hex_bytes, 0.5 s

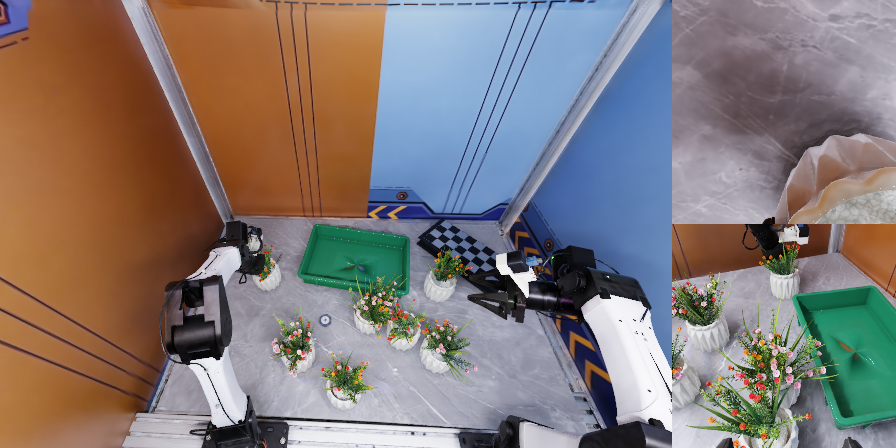R 302 548 315, -87 35 36, 38 1 92, 50. L -290 779 536, -2 90 43, 98 9 -15, 11. Camera 852, -1 73 68, 100 1 0

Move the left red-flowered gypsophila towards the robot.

8008008008008008007BE7DD80F5C58057E1808FFF
